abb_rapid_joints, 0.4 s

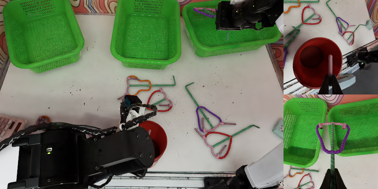R joints 8 101 106 -58 -2 5, 447 -239 262, 59 12 -80, 8 -99 -9, 7. L joints -81 71 65 -49 -14 -62, 93 -6 208, 34 -51 -79, -30 -86 42, 4. Camera -16 15 690, 45 -3 -89, -1 -100 3
T_ROB_R: MoveAbsJ [8.1,100.6,105.5,-58.3,-2.2,5.2], vmax, fine, tool0;
T_ROB_R: g_MoveTo 6.8;
T_ROB_L: MoveAbsJ [-80.7,70.7,65.4,-49.0,-14.5,-62.5], vmax, fine, tool0;
T_ROB_L: g_MoveTo 4.4;

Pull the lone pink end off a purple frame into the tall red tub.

T_ROB_R: MoveAbsJ [3.0,112.1,117.3,-63.6,-4.4,-4.6], vmax, fine, tool0;
T_ROB_R: g_MoveTo 4.8;
T_ROB_L: MoveAbsJ [-80.8,71.8,65.2,-48.1,-17.0,-61.9], vmax, fine, tool0;
T_ROB_L: g_MoveTo 2.2;
